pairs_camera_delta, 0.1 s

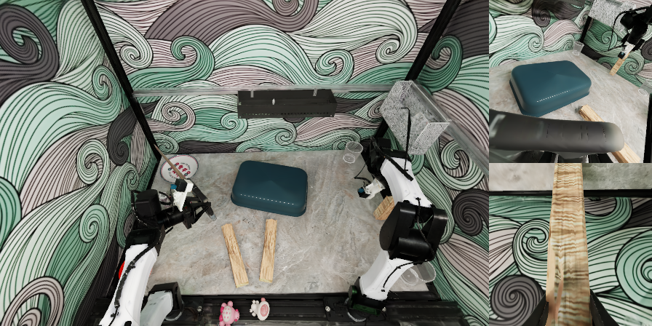R 565 97 821, 73 46 50, 1 -74 67, 35. L -132 135 756, 80 -26 54, 60 35 -72, 27. Camera 897, -3 -67 -74

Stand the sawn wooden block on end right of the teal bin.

R: position x=-1 y=+5 z=+3 rotation rx=+0.1 ry=-0.2 rz=+0.1 grip=-35 | L: position x=+0 y=+0 z=+0 rotation rx=+0.1 ry=+0.0 rz=+0.0 grip=-27
